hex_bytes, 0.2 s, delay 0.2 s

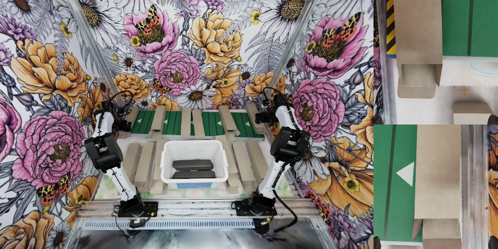R 488 698 652, 7 88 47, 100 -8 0, 94. L -435 704 603, -6 93 37, 100 8 -4, 94. Camera 853, -2 74 67, 100 3 0

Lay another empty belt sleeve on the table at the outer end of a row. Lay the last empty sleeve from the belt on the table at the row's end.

7FC7FC80280A8047F80008297F680F7FC82A803008
